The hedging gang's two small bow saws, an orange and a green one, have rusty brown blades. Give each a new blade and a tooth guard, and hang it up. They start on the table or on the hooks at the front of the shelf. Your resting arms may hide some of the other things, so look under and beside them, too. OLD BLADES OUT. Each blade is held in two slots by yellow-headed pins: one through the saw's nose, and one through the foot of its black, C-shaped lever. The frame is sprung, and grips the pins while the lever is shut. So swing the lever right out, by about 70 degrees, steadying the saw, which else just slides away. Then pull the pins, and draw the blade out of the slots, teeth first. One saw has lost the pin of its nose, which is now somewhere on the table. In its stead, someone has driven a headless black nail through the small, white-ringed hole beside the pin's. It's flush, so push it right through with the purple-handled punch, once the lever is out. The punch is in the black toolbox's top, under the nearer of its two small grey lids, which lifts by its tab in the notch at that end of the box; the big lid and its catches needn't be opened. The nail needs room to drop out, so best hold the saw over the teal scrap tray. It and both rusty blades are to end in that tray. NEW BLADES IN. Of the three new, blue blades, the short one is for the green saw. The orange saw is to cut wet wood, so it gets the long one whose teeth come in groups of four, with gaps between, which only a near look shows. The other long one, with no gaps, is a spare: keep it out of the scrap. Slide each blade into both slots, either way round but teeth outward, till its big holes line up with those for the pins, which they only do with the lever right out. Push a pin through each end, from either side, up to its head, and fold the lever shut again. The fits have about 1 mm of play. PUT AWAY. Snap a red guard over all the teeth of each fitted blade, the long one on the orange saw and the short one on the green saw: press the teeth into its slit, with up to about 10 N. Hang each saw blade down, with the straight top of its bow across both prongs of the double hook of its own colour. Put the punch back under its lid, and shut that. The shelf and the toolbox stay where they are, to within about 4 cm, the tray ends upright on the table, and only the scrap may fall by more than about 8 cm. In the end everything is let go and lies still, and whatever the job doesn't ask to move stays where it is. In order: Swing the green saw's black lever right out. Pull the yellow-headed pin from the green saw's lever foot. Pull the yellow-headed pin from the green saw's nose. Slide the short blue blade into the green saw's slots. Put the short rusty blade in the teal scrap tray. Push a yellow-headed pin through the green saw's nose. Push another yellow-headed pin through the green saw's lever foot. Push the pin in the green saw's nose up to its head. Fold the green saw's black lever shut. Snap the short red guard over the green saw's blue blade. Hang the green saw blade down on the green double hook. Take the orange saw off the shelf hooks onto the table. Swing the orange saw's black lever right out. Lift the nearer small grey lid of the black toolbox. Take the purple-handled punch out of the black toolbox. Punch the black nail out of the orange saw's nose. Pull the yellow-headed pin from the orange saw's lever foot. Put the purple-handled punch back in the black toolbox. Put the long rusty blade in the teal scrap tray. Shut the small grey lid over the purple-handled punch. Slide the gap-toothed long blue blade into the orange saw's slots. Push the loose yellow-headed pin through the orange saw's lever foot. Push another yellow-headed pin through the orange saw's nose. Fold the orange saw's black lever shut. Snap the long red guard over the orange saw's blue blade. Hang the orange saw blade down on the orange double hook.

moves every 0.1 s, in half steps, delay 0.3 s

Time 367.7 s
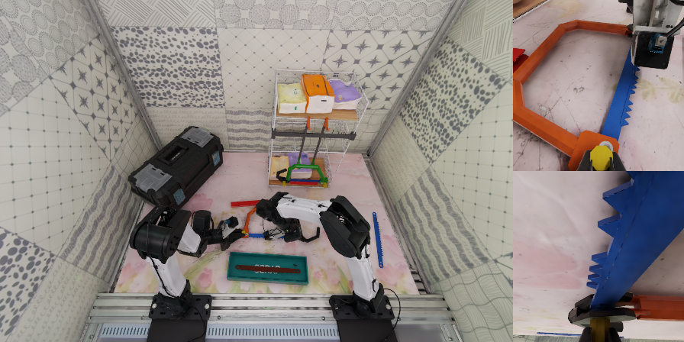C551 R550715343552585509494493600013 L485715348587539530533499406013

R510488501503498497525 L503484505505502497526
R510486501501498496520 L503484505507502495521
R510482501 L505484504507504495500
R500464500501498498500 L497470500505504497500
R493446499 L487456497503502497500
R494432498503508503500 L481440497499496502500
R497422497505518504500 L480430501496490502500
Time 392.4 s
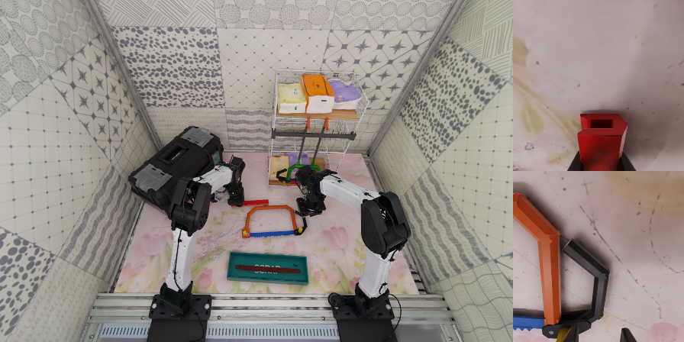C551 R555710356505600499600495506032 L482719380517599499489503599024

R571478466497526500500
R574480463496526499500
R570482465496524499500
R572480462496526499500
R572480462496524499500
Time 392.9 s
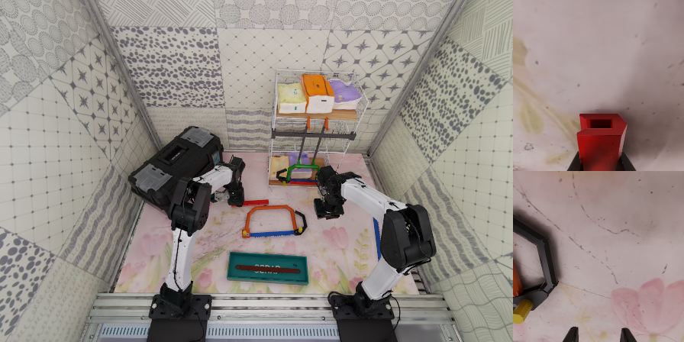C551 R570704351504600500599496490032 L482719380517599499489503599024

R572480462496524499500
R546490474496516499500 L500488497
R520500483494506500500 L500476497
R502506491494500500500 L500456497
R498508493 L500438497
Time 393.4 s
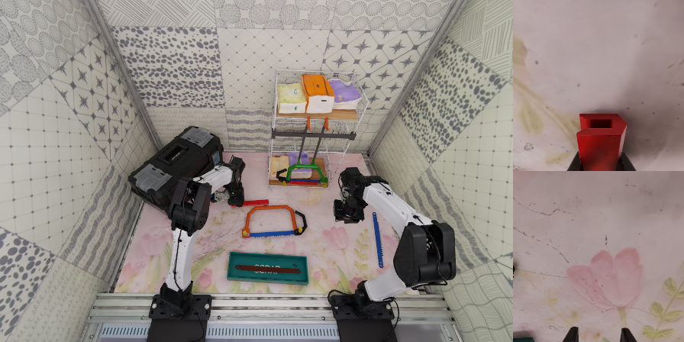C551 R584698345504600500596496472032 L482719380517599499489503599024

R498508496 L501420498
R498508496 L505404504
R500508497 L513410500507516498490
R500508497 L519422493507532498490
R498506499 L526438485507546498490
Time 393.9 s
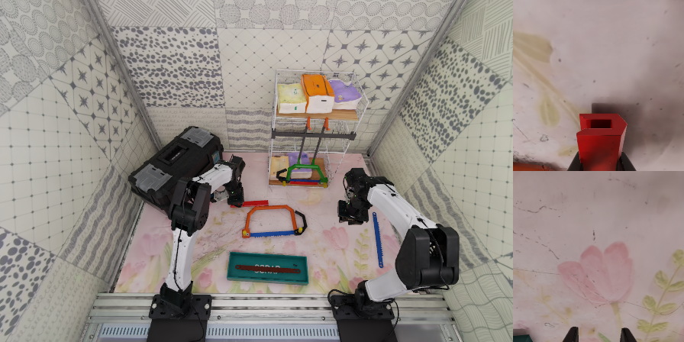C551 R586698344504600499595496470032 L482717378516599496489506599024

R500506500 L528450479507554498490
R500504500 L530452478505558497490
L530452481507560495490
L531452482508560494490
L530456481507560495490
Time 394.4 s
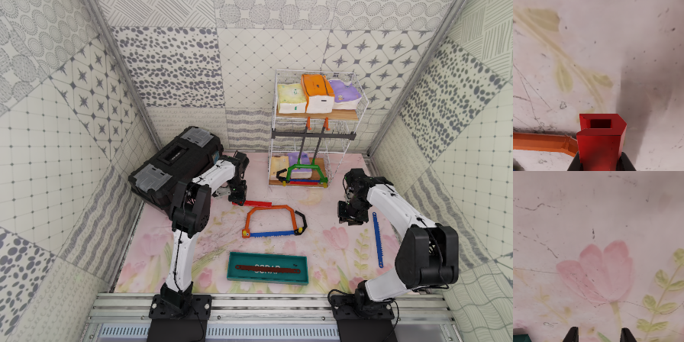C551 R586699343504600498595495470032 L485709376514599492508506599024

L531458479505560497490
L531458482505562497490
L530464481505562497490
L525472477503560497490
L524478476501560498490
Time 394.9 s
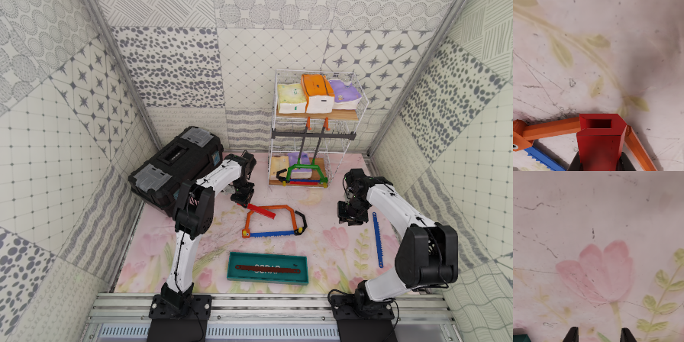C551 R586699343504600498595495470032 L490705371512599489542505591024

L525480477501560498490
L527482478501560498490
L527486478502560501490
L525488477502560501490
L524488478502560501490
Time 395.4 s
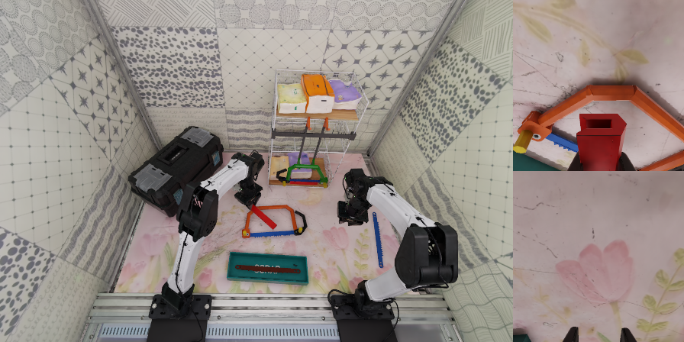C551 R586699343504600497595495470032 L494701368510599486571503571024

L522488477502560501490
L520488480502560501490
L520490480503560503490
L521490481503560503490
L521492481503562503490
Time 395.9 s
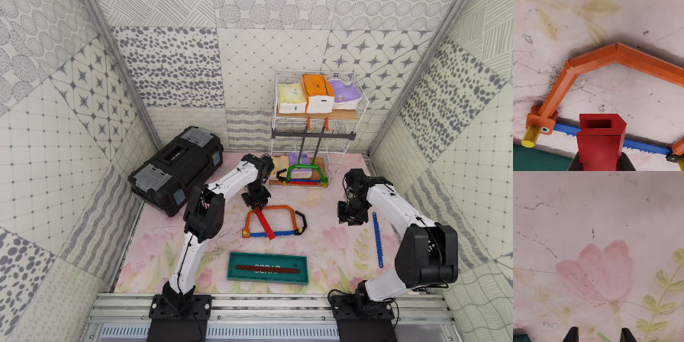C551 R586699343504600497595495470032 L500700363506598483591502542024

L521492481503562503490
L518494482503560503490
L518494482503560503490
L520496483503560503490
L522496484502560501490
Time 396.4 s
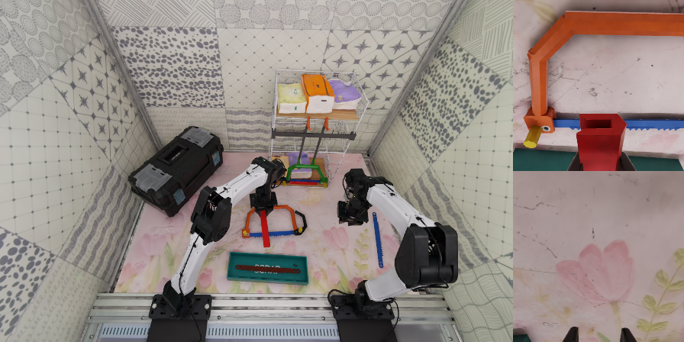C551 R586699343504600497595495470032 L506700359500598482600502508024

L522498484502560501490
L520498483502560501490
L520498483503560503490
L523498483504560501490
L523500483504560501490
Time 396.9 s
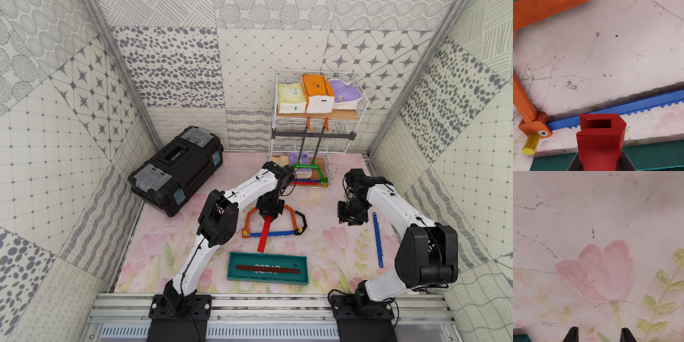C551 R586699343504600497595495470032 L511701356495598483597501477024

L523502486504560501490
L522504487504560501490
L523504488504560501490
L526502488503560500490
L528502489503560500490
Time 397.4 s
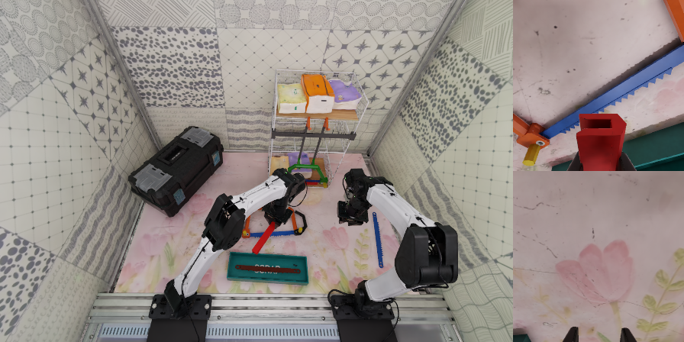C551 R586699343504600497595495470032 L517702351489599487581501442024

L528502489503560500490
L525502487504562501490
L526502485504562501490
L527502487504560501490
L528506489503560500490
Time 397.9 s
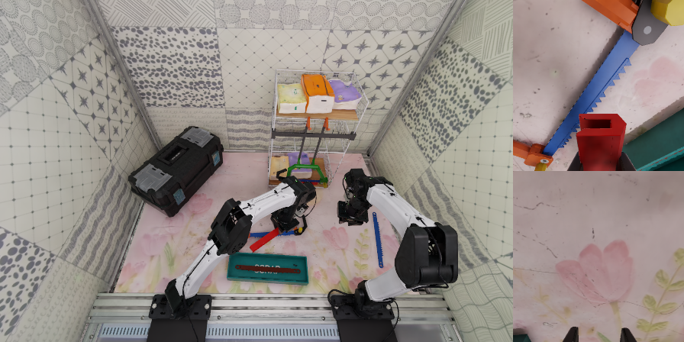C551 R586699343504600497595495470032 L523704347486599491556501417024

L528506492504558498490
L523502501504544498490
L518508507505530497490
L514514512505520497490
L512518510504514498490
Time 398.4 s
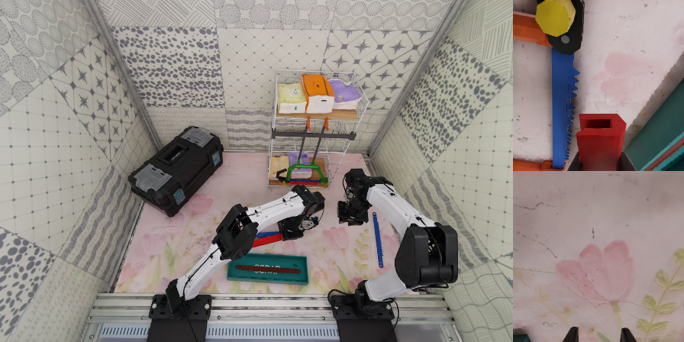C551 R586699343504600497595495470032 L528706341483598496525501403024

L511520509504512498490
L512520508504510498490
L510522506503510500490
L512518505504510498490
L509514505504508498490
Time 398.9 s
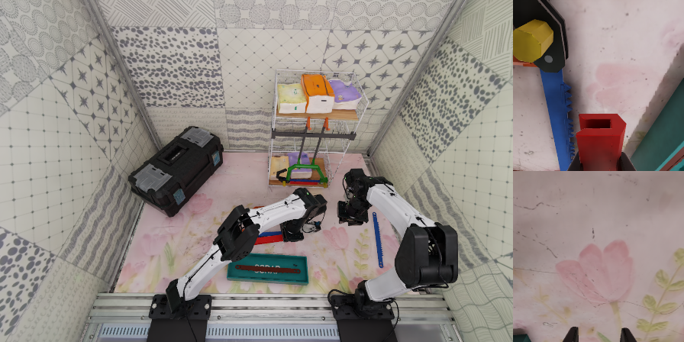C551 R586699343504600497595495470032 L530708341483599498516501401024

L508508507503506500490
L509500508504506498490
L509498511504506498490
L509498511504504498490
L509498508
